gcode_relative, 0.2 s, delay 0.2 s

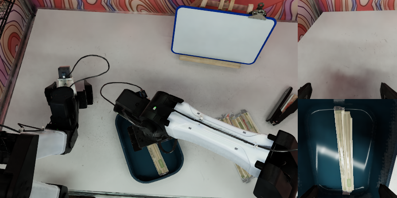R 206 52 101, 11 2 -99, 40 -92 3, 83. L 370 331 74, 87 24 -42, 21 -97 -11, 91. Camera -14 58 838, 42 2 -91, 7 -100 1

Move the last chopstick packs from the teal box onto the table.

T1 G91 G1 X-1.7 Y0.3 Z-21.5 A-0.1 B0.1 C0.3 S65.2
